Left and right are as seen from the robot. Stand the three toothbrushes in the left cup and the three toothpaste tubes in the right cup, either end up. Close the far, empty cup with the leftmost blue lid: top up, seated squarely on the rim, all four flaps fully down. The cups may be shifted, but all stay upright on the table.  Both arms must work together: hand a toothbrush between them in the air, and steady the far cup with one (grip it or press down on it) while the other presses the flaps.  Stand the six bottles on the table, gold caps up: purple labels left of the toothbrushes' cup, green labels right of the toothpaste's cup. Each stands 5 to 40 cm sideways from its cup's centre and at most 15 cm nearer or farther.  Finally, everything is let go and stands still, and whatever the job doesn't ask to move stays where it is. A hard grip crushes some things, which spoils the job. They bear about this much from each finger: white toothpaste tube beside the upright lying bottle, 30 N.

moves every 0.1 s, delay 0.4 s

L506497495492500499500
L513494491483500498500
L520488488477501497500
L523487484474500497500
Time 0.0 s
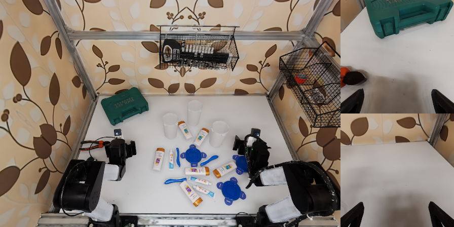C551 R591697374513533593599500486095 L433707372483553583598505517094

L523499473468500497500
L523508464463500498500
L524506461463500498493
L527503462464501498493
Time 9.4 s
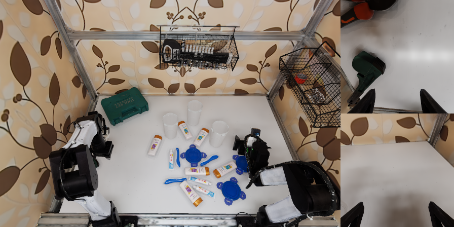C551 R591697374513533593599500486095 L417700347491599491599509493063

L541498484500517496500
L542498484500517496500
L540498485500516496500
L541499484500516496488
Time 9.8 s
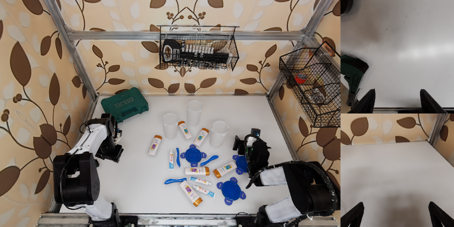C551 R591697374513533593599500486095 L428700344490599492597508475063

L542500483500516496488
L539500483500515496493
L541500484500515495500
L541500485500515495500
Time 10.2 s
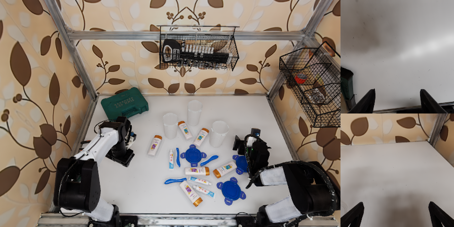C551 R591697374513533593599500486095 L440700341490599494590507457060

L539500486500514495500
L542500484500515495500
L543501484499516496500
L541501485499515496500
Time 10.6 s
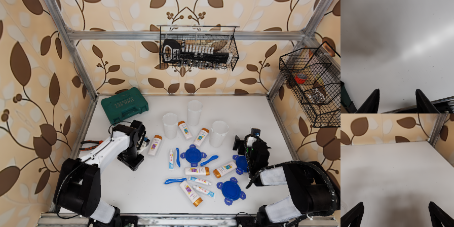C551 R591697374513533593599500486095 L452700337490599495581505441050

L542502486499516496495
L543501488499516496495
L543500489499515496500
L545500488499516496500
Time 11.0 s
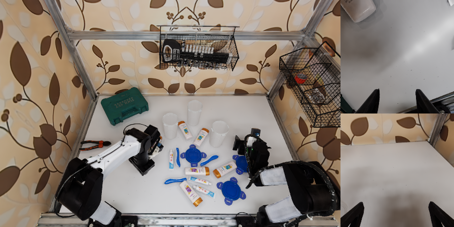C551 R591697374513533593599500486095 L465700333491600498568504427050

L545500487499517496500
L542500487498516496500
L543500486498517496493
L544500486498518496493
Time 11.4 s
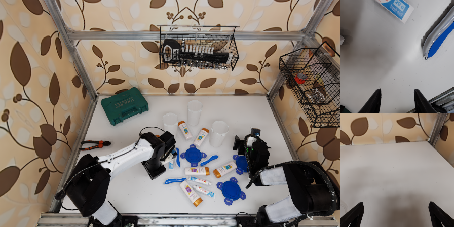C551 R591697374513533593599500486095 L478701329492600499554504416046

L542500485498518496500
L543501484497519497500
L543501484497520497500
L540501484497519498500
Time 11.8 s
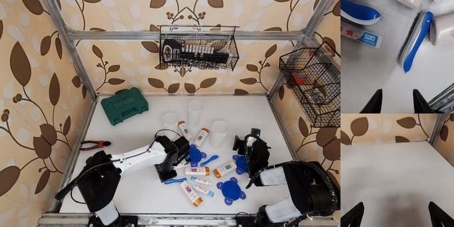C551 R591697374513533593599500486095 L490702326493600500539503408041

L540501482497520498500
L540501482497520498500
L536501484497519498500
L536501483496519499500
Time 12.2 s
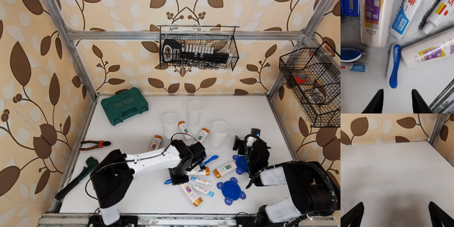C551 R591697374513533593599500486095 L504703323495600501521503402039

L533502483496519499500
L531502484496518499500
L525502483496517499500
L520502485496516500500
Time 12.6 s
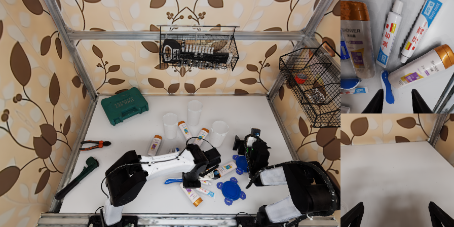C551 R591697374513533593599500486095 L517703319497600503503503400039

L517501487497515499500
L515502487497513500500
L512502488497511500500
L511502489497511500500
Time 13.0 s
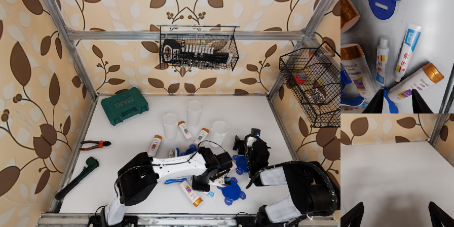C551 R591697374513533593599500486095 L527704317498600503487503401039

L509503489497512500500
L509503489496513500500
L509504489496514499500
L508503489496512499500
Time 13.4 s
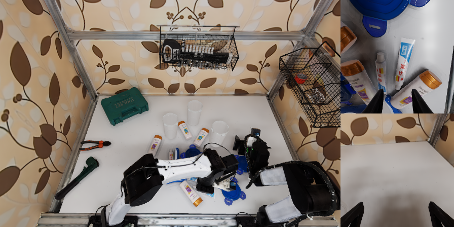C551 R591697374513533593599500486095 L531704316499600503477503403039

L506502490497509499500
L505501490497506499500
L505501491497504499500
L505501492497503499500
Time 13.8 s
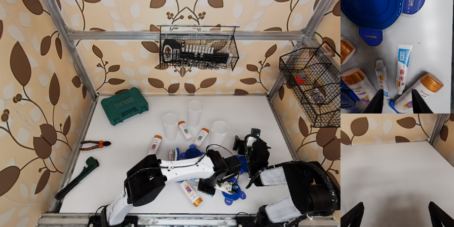C551 R591697374513533593599500486095 L533705315500600503468503405039

L505501492497503499500
L504501493497503499500
L502501495498502500500
L501500497
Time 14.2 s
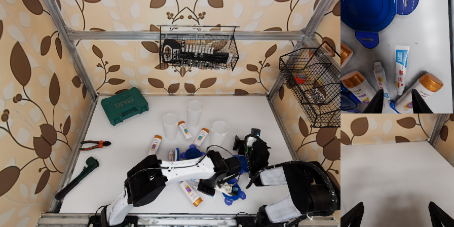C551 R591697374513533593599500486095 L534706315499600503464502407039

hold
hold
hold
hold
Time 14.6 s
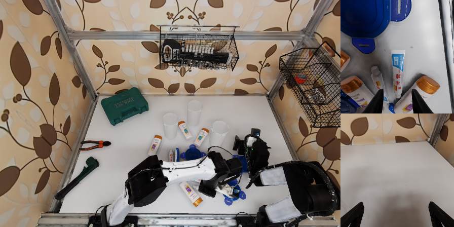C551 R591697374513533593599500486095 L535706313500600500462501408039

hold
hold
hold
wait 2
R500500500500500500495 L500507503501500498495
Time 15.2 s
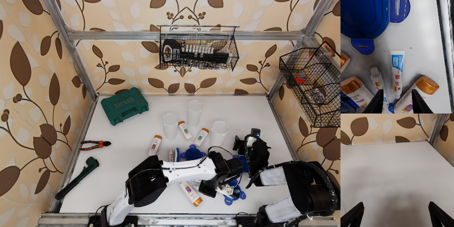C551 R591697374513533593599500486095 L535706313500600500462500408039

R500500500500500500495 L501514506501501496495
L498521506501500497494
L496522506
L498520505
L498520505501500498500
L499517505
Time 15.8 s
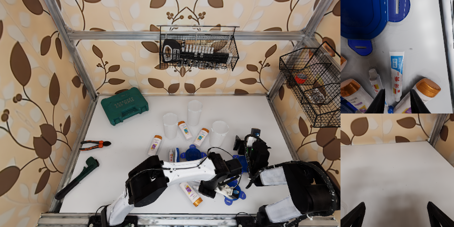C551 R591697374513533593599500486090 L534708312500600500461500408034

L498515504500499499500
L497515504
L495514503
L495512503500499501495
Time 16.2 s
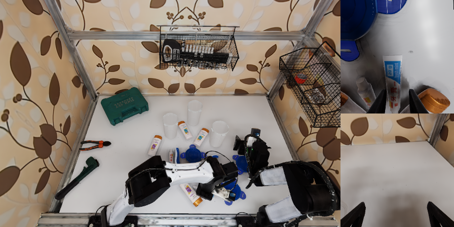C551 R591697374513533593599500486090 L533714312500600500460500408032

L494509502500499502495
L495509503500499501492
L495509504500499501492
L495510504501499501492
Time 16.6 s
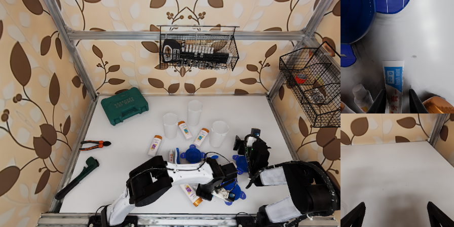C551 R591697374513533593599500486090 L533717312501600500460500408031

L495510505501499501492
R495505499497497500500 L492510504501499503492
R491511497495494499500 L489510502500499504495
R488507495494488499500 L497497504500501500506
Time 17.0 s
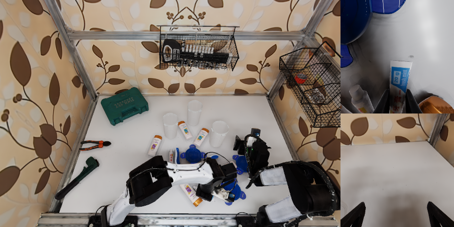C551 R591697374513533593599500486090 L533717312501600499460499408021

R487501494494483499500 L506484505501502496500
R487495493494481499500 L513475506501503493500
R486487492496479500500 L510461509502502485500
R482485492496476501500 L503451510503501479500
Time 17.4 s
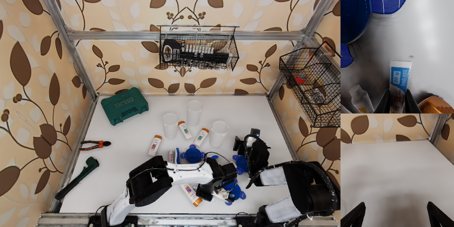C551 R590698373511535593599500488090 L533717312501600499460499408020

R483487494497479501500 L496453508503501480500
R481485494497478501500 L493449510502503477500
R479484492497476501500 L493452511502506475500
R482484493498479501500 L490463510500506479500
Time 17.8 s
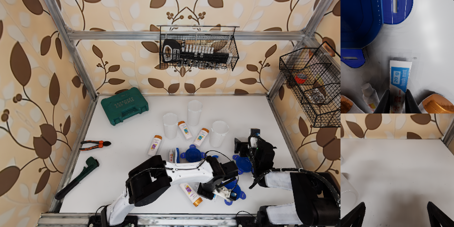C551 R588696371497539592600501503090 L535714313506600499458502409020

R479481491499478501500 L487462514500506478500
R476482488498477501500 L488462516499508476500
R478483488499479501500 L487466514499508479500
R476480486499479501495 L489464519498508477500
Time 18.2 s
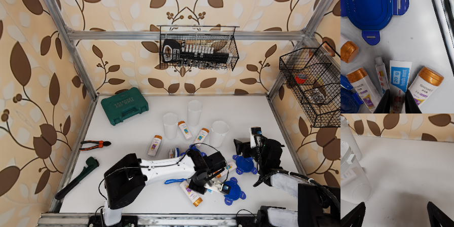C551 R585692370479541589598503521090 L529702316522598500459510409020

R473480484499478501495 L491464522496509476500
R476482486499481500492 L493471517496509479500
R472480483499480500492 L496470521494508478500
R468480479498478500492 L501468522491508476500
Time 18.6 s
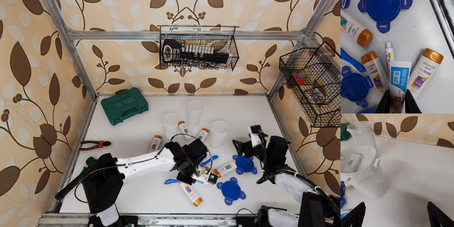C551 R580687367463541583592505539089 L521695322537593498459514410020

R461478476498477499492 L509467526488507475500
R456477474498476499492 L515468532486506476500
R464483477498480499492 L516476519488506481500
R467483479498482498492 L517478513488506482500
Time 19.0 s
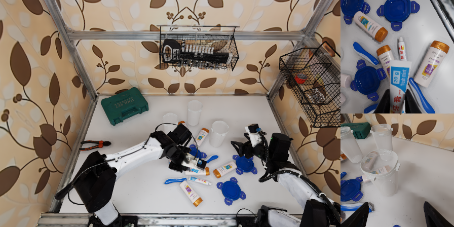C551 R574683364450542576584505553079 L517690331551585491459515410020

R466480480499483498492 L517477511488506483500
R465477481501483498492 L518476514489505483500
R467474483502484498492 L517478515488504484500
R471476486501485498492 L514481510488503485500
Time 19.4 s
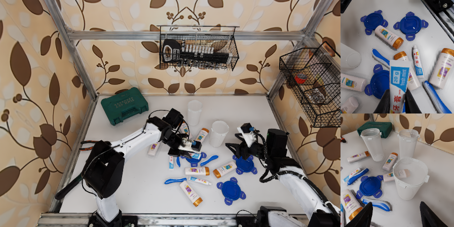C551 R563677359436543564572505569067 L519685343565573481461512409020

R473478488501486498492 L513481508489503486500
R477482490500488498492 L511481505491503487500
R483489491499491498494 L509481504493502489500
R486492492498492498500 L507482503493502490500
